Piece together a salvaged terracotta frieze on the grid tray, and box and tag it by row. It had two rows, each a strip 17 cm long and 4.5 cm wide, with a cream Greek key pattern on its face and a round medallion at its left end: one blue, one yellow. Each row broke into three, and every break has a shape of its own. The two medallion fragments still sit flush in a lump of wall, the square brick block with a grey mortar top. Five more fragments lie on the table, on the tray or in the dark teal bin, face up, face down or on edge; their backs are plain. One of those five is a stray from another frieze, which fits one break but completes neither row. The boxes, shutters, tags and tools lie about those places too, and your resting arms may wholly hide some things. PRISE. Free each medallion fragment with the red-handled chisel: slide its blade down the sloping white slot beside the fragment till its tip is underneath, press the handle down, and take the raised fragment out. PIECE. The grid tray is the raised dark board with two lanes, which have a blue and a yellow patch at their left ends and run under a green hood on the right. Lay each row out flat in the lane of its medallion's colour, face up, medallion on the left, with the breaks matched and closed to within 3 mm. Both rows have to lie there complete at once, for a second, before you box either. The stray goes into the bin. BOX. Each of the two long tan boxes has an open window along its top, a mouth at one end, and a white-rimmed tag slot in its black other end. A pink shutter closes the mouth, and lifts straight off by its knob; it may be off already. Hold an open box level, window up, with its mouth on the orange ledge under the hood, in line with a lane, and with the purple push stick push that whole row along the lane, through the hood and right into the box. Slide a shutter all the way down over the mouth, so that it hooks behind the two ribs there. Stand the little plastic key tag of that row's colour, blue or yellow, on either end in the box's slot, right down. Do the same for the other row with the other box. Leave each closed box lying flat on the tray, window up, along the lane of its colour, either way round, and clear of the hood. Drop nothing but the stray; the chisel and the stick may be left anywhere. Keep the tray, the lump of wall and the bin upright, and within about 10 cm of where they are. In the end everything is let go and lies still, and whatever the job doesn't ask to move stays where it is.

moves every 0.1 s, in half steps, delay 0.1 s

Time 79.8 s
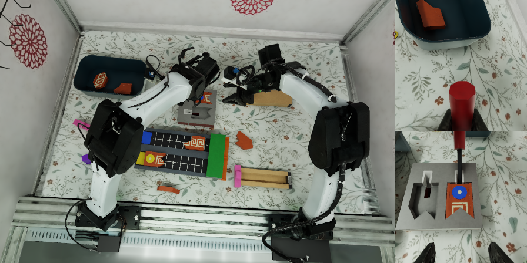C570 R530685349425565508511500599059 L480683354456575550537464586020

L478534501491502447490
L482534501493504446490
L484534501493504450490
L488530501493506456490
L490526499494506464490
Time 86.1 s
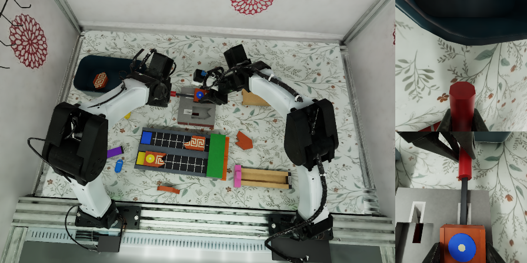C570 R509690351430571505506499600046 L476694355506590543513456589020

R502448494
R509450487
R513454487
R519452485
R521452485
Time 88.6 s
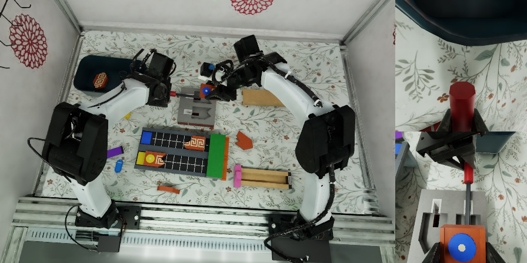C570 R514678347430571505506499600046 L476694355506590543513456589020

R498504502
R498504502
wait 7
L494486494
L487470487
L478458477
L474448470498504498490
L467448450491510493490
L467444450491514485490
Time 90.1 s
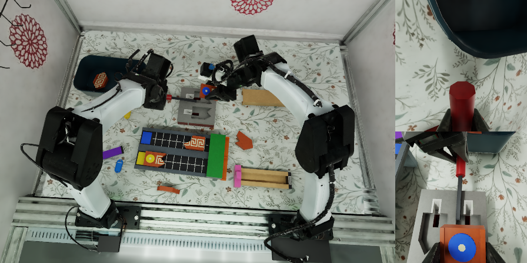C570 R514678347430571505506499600046 L470692348501592538515462591020

L477448451491514481490
R479500483502502496490 L475452454491520481490
R458504465502502494490 L473458456491528481490
R454504463501504492490 L475466462493528482490
R447500455505506490490 L468470468495532484490
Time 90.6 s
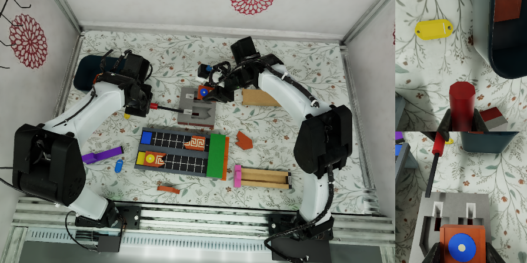C570 R509682343431572502504502600046 L458687337505597525521474594020

R451482461509508489490 L464474470497538486490
R464474474513512489490 L467476478499538486490
R462470474513512491490 L461478479499540488490
R460474475515512489490 L459478479501542490490
R469480478513512491490 L467478482503538490490
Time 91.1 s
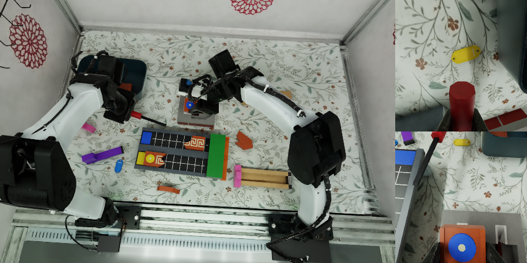C570 R498682334435576502504501600046 L445687329509599514538484591020

R464480474513512491490 L461478481503538490490
R464480474513512491490 L457480481501542490490
R473476484513512491490 L465480488503534490490
R469474480514512493490 L459482487503536492490
R465472478514514493490 L455484487503540492490
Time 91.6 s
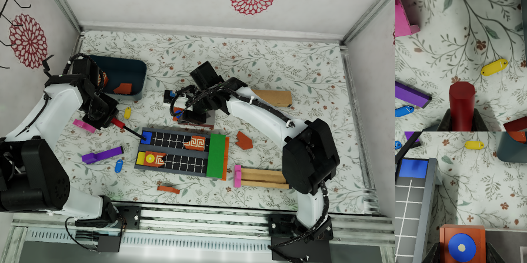C570 R490684326440580503505500600046 L433687322510599505555491583020

R475468490514512495490 L468482498507532491490
R469468486514512495490 L462484494508534493490
R467466486516512495490 L458488495508542495490
R461464483516512495490 L445490492508546499490
R455464483516512495490 L433494488506548502490
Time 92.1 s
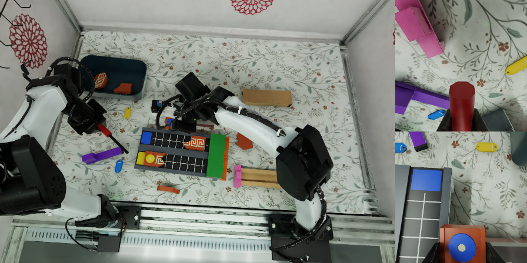C570 R483685320445583506507498600046 L422687316511599498571494570020

R455466481516512495490 L437496488506550502490
R463474484514512493490 L439498488506550502490
R471486488511514491490 L441502492506548502490
R475494492509514491490 L443504492504544504490
R478502493507514490490 L445506494504542504490
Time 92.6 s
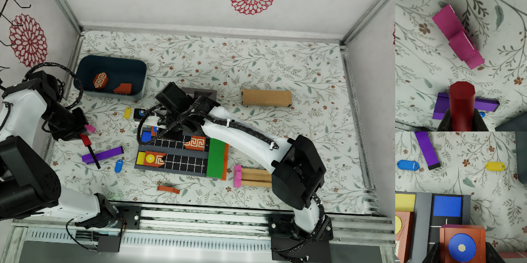C570 R473681313446584510508493599046 L409688309506600492587498549020

R480506493507512490490 L449506493504540504490
R482508493507512491490 L454514497506538502490
R484508495507510491490 L458522499506534502490
R486508499508510493490 L466534504508526499490
R488508505508510493490 L471538512510520499490
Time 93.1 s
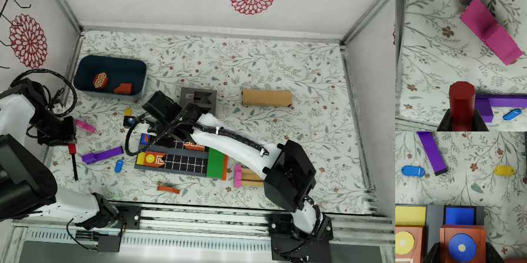C570 R468683309450586511509492599046 L400691303502599487596502529020

R495506508508510495490 L477540520512514499490
R499502512508508497490 L480538525514510499490
R501498514508508497490 L482536527516508499490
R501496514508508497490 L484532527516504499490
R501496514508508499490 L486522529516502499490
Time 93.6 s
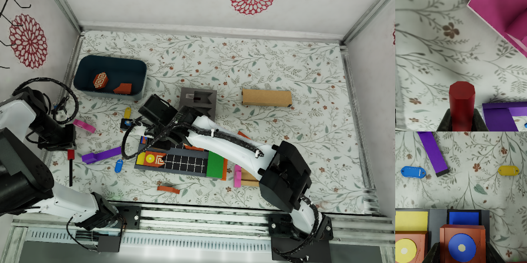C570 R467684308451587511510493599046 L398698301502599486598501521020

R501496514508506499490 L488520529516502501490
R501496512508506499490 L490520529516500501490
R499496508506504500490 L492518527514500499490
R496496504 L492518527514498499490
R496496502 L492516529514498499490
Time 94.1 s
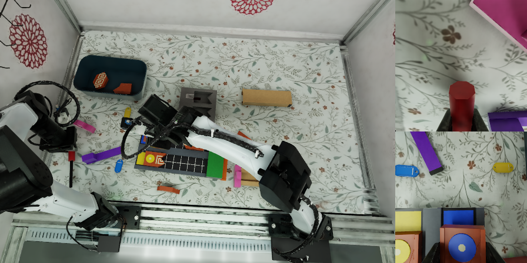C570 R468684309453587515513489599046 L397701301501599486598502518020

R496496502 L492518527514496499490
R498496500 L494520526514496499490
L494516526514496499490
L494510526514496499490
L494506528514496499490
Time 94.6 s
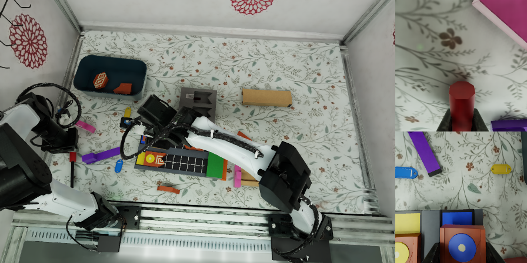C570 R467684310453587516513489599046 L397703301501599486598502518020

L494504528514496499490
L496504526514496497523
L497504522512496497523
L499502518510496497518
L503500514506498498500
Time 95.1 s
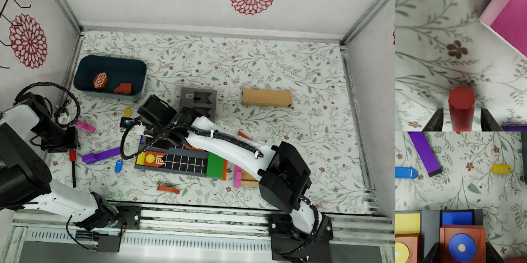C570 R467684310453587516513489599046 L395704303500599490598502519041

L503500508
L502500504
hold
hold
hold
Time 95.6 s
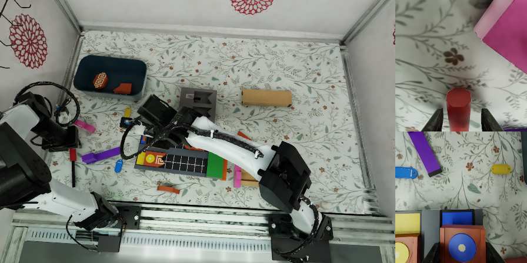C570 R467684310453587516513489599047 L396704304502600492598500520042

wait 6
R502508502494500498490
R502518502488500499490
R502518502486500499490
R500524500484500497490
R502532502484500495490
R504538502482500493490
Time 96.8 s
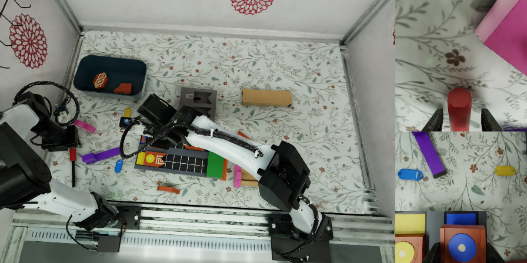C570 R466684309451587512512493599047 L396704305501600492598500520042

R506538500484500493490
R504530500488500493490
R504522502490500495490
R502516502492502497490
R504516502494502496490
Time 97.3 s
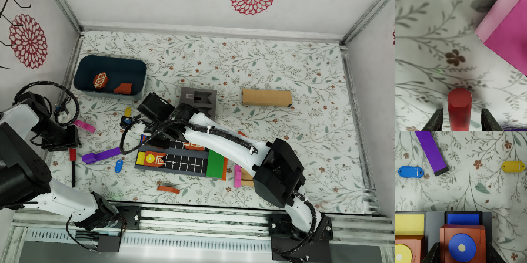C570 R466686309453588507511498599047 L396704305501600492598500520042

R504520498494502496490
R501518492496500496490
R499514492
R500510494
R500510494
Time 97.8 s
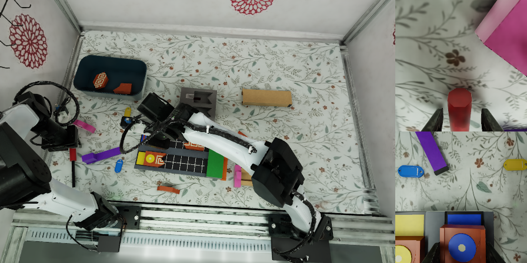C570 R467687308453588506512499599047 L396704305501600492598500520042

R500510494
R499510492
R502510494
R502510496
R502508498498500498514
R502508498498500498513
R502504498498500498511
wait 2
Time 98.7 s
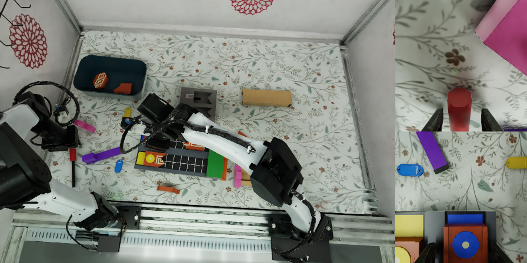C570 R467688308454589506512500599058 L396704304501600492598500520042

hold
hold
hold
R498496502
R498496502
R498496502
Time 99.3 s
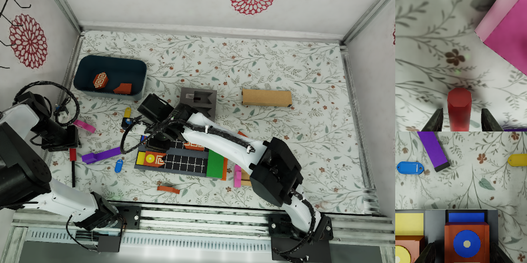C570 R467689308455589505512501599058 L396704304501600492598500520042

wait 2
R498486500
R500474500
R500466500
R502464498
R511458483
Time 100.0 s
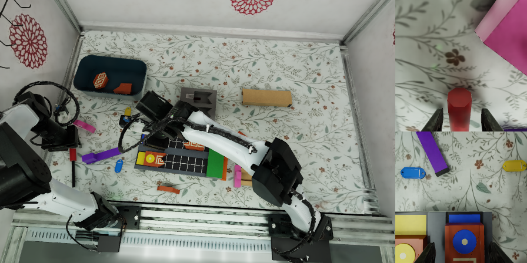C570 R466684309454588506512500599058 L396704304501600492598500520042

R518450467
R530452444500502500495
R535442424502502502495
R539448415504502506493
R529456424509504509500
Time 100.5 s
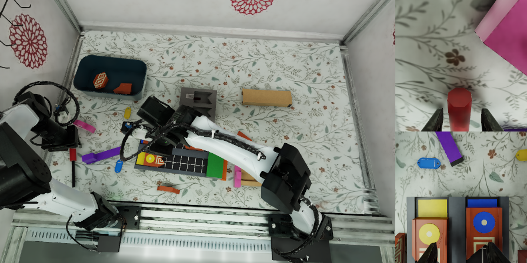C570 R471682299457590502512504599053 L396704304501600492598500520042

R528476436509506509495
R526490444511508509500
R523492452511508509495
R521488455511508511500
R515484459513508511500
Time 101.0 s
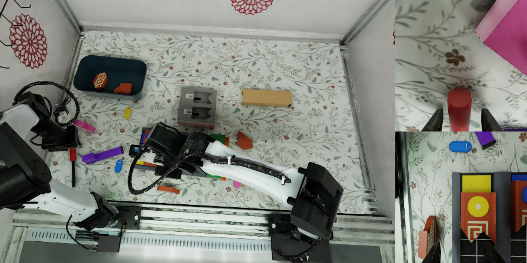C570 R478682282457590501512504599045 L396704304501600492598500520042

R516484461513508511500
R514490465511508511500
R516496469511508511500
R514502475511508509500
R513504477511508509500
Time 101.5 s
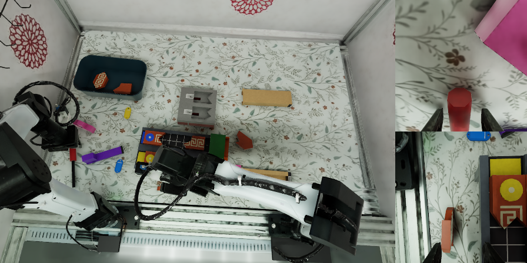C570 R482685272456590503514503599045 L396704304501600492598500520042

R507504484511506511500
R507502488511506511500
R504494498511506511500
R500490500509506509500
R500490502509504509500
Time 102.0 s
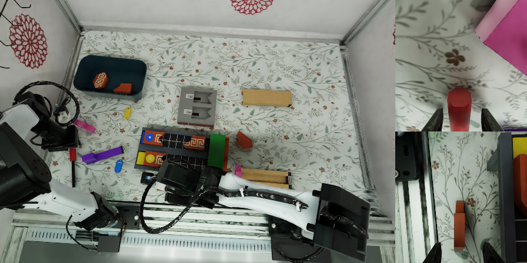C570 R484690268455589504515503599045 L396704304501600492598500520042

R502494500509504509500
R506494500509504507500
R506494500509504507500
R502490502511504509500
R502492502511504509500
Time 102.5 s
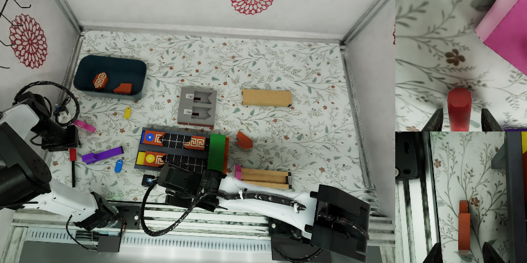C570 R484692266454589504516504599045 L396704304501600492598500520042

R502490504509502507500
R501484508509502507500
R501482510509502507500
R503482510509504507500
R503482510509504507500
R503482510509502507500
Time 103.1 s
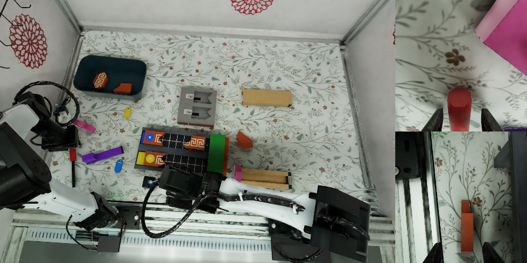C570 R484693266454589505516503599045 L396704304501600492598500520042

R503484508508502505500
R500490506506502504500
R500498504
hold
hold
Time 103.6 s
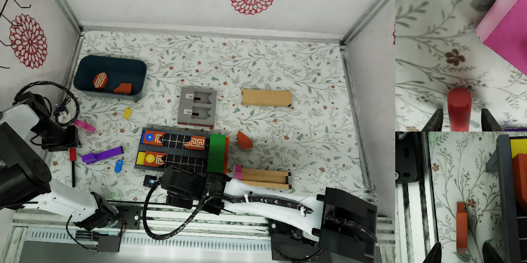C570 R484690267451587509517500599045 L396704304501600492598500520042

hold
hold
R500510498 L500486500
R500520498 L500470500
R500528500 L500458500
R500534500 L500448500
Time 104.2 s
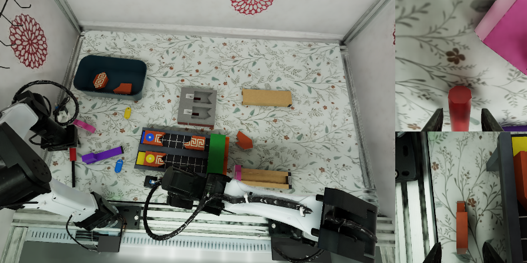C570 R484692267451587509517500599045 L395702305502600491598500520042

R498538500 L524438500500498498500
R498544500 L546430503496494494500
R498540500 L572438505491488491500
R500532500 L589448506489484485500
R498522500 L596456502487480483500
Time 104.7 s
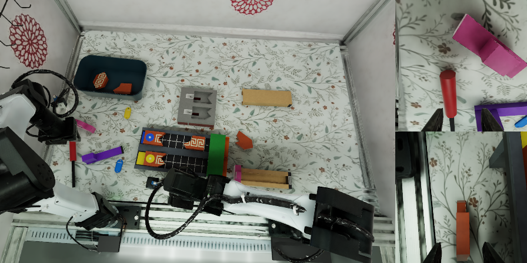C570 R484695267450586509517499599045 L403692308504599489598498521042

R500520500 L570468495489480487500
R502520500 L570468497489480487507
R502522500 L576466497487478485507
R502520500 L586464502487478483500
R502514500 L596464504485478481500
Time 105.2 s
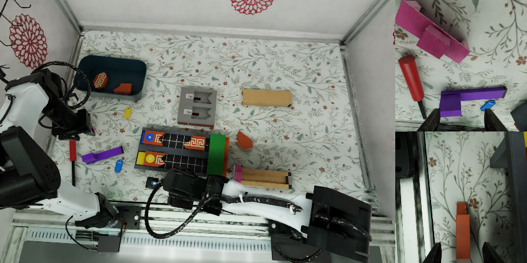C570 R484696267451586509517500599045 L415687310511598484596493528048

R500504500 L596466500481476481500
L590470498479474481500
R500498500500500500476 L592472498479474481505
R500498500500500500476 L592470496479474481505
R500498500500500500487 L584472497479478483500
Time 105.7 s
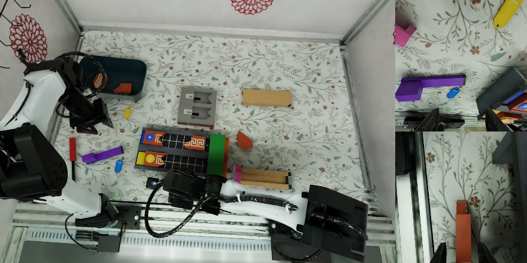C570 R484698267452587508517500599022 L433680314523595480591487539053

R502498500500500500478 L586470496479478481500
R502498500500500500478 L588470498477476481500
R502498500500500500488 L580474495479478483500
R502498500500500500488 L582472497483478481505
R502498500500500500488 L586472496487478479505
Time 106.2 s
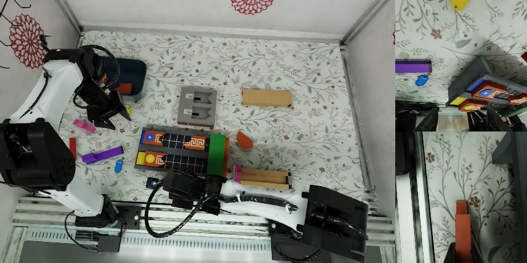C570 R484698267452587509517500599013 L448675316533592476586482548055

L572476497489480481500
L578472499487480481500
L582468505485480479500
L568474504485484483500
R502484502 L572474501485484481500
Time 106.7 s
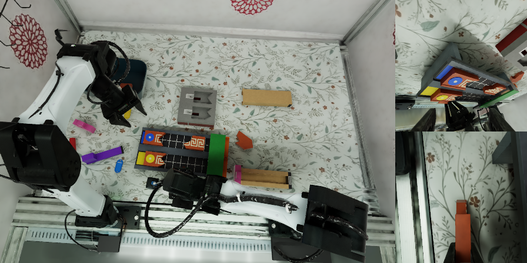C570 R484698267452587509517500599013 L462670319543587477580475555057

R502470504 L576474499483482479500
R504456504 L584468503482480477506
R500442502 L593466506480482477506
R505418510506498500490 L589468508477480479500
R511402517512498495490 L585470511475480482500
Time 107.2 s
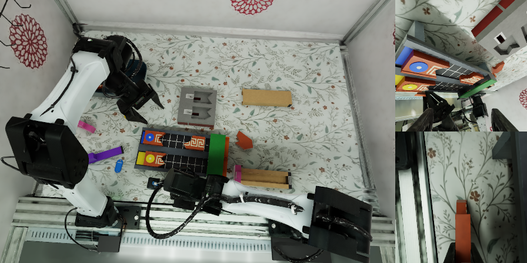C570 R486694266454589508517500599013 L476665321553581476572471563063

R530398526519496489490 L574474505475482484500
R546402535525494480490 L566474500477484483500
R558420536526494474490 L556478496479486485500
R567426540528494470490 L552478499479486487500
R571426540528492468490 L552478501479488489500
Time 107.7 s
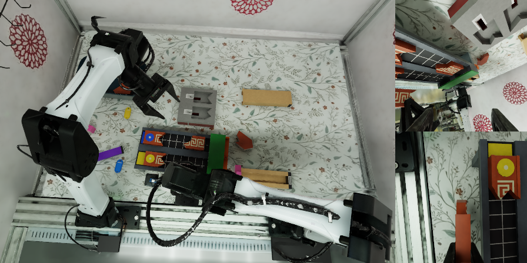C570 R491678271461590517513487598013 L487661323560575473566473570063

R565432538526494470490 L548480501479490491500
R567434542530492468490 L550480499479490489500
R573438545534492466490 L552480497479488489500
R579446551538490461490 L554480497479488489500
R580448555541490459490 L556478498479488489500
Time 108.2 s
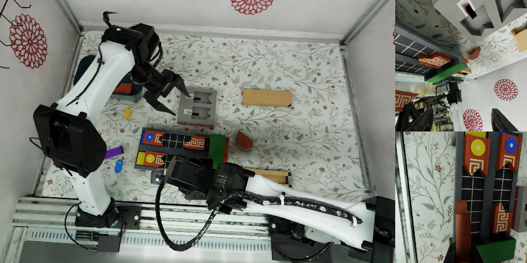C570 R502669277477592531505469595013 L495659324564572472561476575063

R576450557541490459490 L554482500481488489500
R570450558543490457490 L552486501483488489500
R564450560543490459490 L548492499485490489500
R560446562543490459490 L546494501489492489500
R554446563545490457490 L542498501491494491500
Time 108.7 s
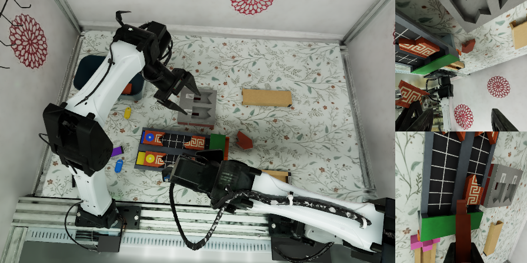C570 R512664285495586550489450586013 L503657324567568471557479580063

R550444563545492457490 L538500500491494491500
R542446563545492457490 L528500498491496491500
R538448564545492455490 L520500499491498493500
R530450566545492453490 L514502497491498493500
R526454566545492451490 L512502495494498494500
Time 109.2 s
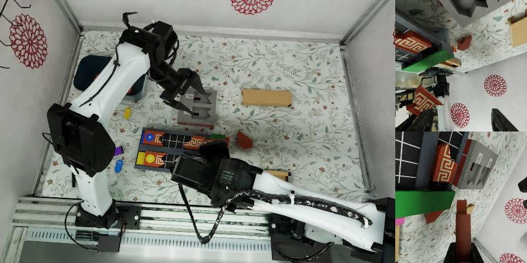C570 R518657295508572569471435571013 L506657324568567471555479581063

R518456567545492451490 L512500495494500494500
R512458567547492453490 L512500493494500494500
R506472566547492455490 L510502493494500494500
R504486564547494453490 L508502495496500496500
R504504560543496453490 L504504498
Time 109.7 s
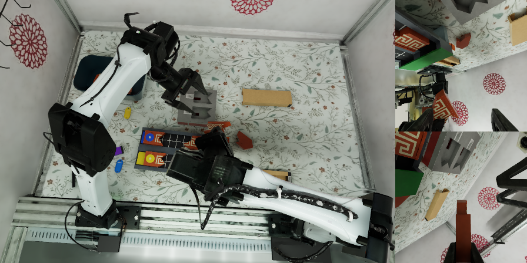C570 R519654304517551584451430552013 L507657324570565470554480582063

R500508556541496457490
R497506550538496463490
R495498544536498470490
R494490536531500478490
R492486533527502482490
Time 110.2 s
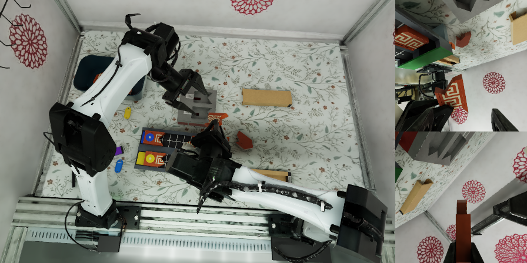C570 R518659311520533592436433538013 L508657324570564470554480582063

R494486528523504482490
R496488526521504483490
R501492520515506483490
R503490518513506485490
R499486518513508487490
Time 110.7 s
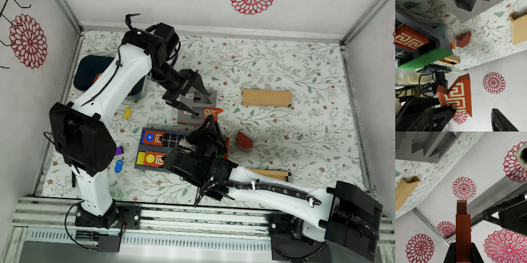C570 R515658314519525595432434531013 L508657324570564470554480582063

R499486518511508489490
R503488514509508489490
R505486512509508491490
R507482512510508493490
R507482510510508495490
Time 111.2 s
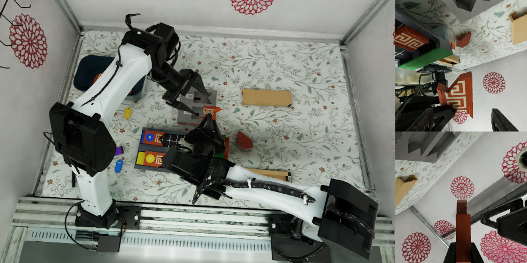C570 R515659315519524595430435530013 L508657324570564470554480582063

R507484510508508495490
R507486508508506495490
R504490506506504498490
R502494502
hold
